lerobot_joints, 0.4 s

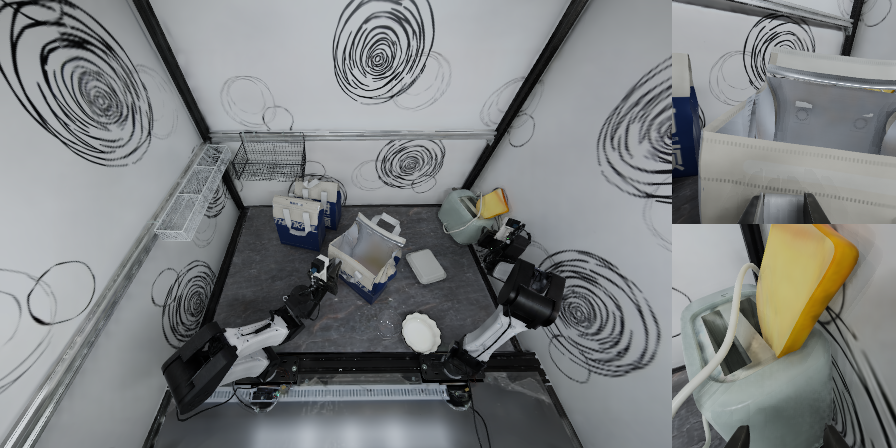R joints -36 106 54 39 -18 6, 455 -560 168, 93 -27 -24, -31 -93 -18, 41. L joints -46 67 15 56 -13 -7, 274 75 235, 84 -55 5, -55 -83 12, 22. Camera -104 83 901, 64 -1 -77, -1 -100 0
{"right_j1.pos": -35.8, "right_j2.pos": 106.1, "right_j3.pos": 53.7, "right_j4.pos": 39.0, "right_j5.pos": -18.2, "right_j6.pos": 6.4, "right_grip.pos": 45, "left_j1.pos": -45.6, "left_j2.pos": 67.4, "left_j3.pos": 15.1, "left_j4.pos": 55.7, "left_j5.pos": -13.4, "left_j6.pos": -6.6, "left_grip.pos": 24}

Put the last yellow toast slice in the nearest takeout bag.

{"right_j1.pos": -35.9, "right_j2.pos": 109.1, "right_j3.pos": 56.9, "right_j4.pos": 47.7, "right_j5.pos": -17.2, "right_j6.pos": 9.6, "right_grip.pos": 45, "left_j1.pos": -45.4, "left_j2.pos": 68.5, "left_j3.pos": 14.7, "left_j4.pos": 58.2, "left_j5.pos": -13.8, "left_j6.pos": -6.4, "left_grip.pos": 13}
